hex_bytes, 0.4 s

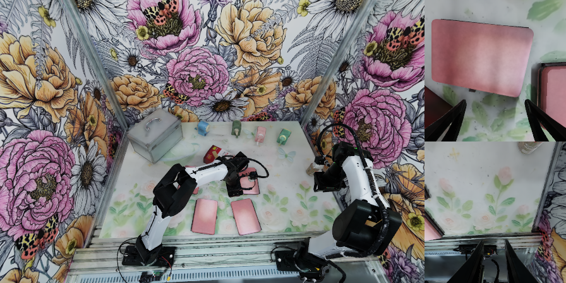R 470 731 359, 0 100 -1, 100 0 -2, 33. L 134 852 435, 30 94 14, 13 10 -99, 93. Camera 885, 2 76 64, 100 -2 0

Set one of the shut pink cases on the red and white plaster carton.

800800800800800800A887ED7FD80980A80C7E2000
